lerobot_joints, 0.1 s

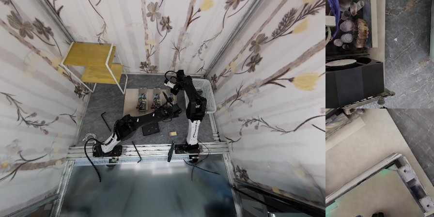R joints 7 131 115 -62 -15 -50, 489 -198 74, 17 28 -95, 86 -52 0, 0. L joints -62 135 111 -31 -1 -67, 280 -219 59, 30 -49 -82, -2 -86 51, 0. Camera -5 -37 856, 38 -9 -92, -2 -100 8
{"right_j1.pos": 7.0, "right_j2.pos": 131.1, "right_j3.pos": 115.3, "right_j4.pos": -61.7, "right_j5.pos": -14.9, "right_j6.pos": -50.3, "right_grip.pos": 0, "left_j1.pos": -62.1, "left_j2.pos": 134.8, "left_j3.pos": 110.8, "left_j4.pos": -30.7, "left_j5.pos": -1.4, "left_j6.pos": -67.3, "left_grip.pos": 0}

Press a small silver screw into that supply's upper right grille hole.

{"right_j1.pos": 6.5, "right_j2.pos": 133.5, "right_j3.pos": 114.2, "right_j4.pos": -63.2, "right_j5.pos": -14.6, "right_j6.pos": -51.1, "right_grip.pos": 0, "left_j1.pos": -60.6, "left_j2.pos": 135.0, "left_j3.pos": 111.6, "left_j4.pos": -30.0, "left_j5.pos": -3.4, "left_j6.pos": -67.1, "left_grip.pos": 0}
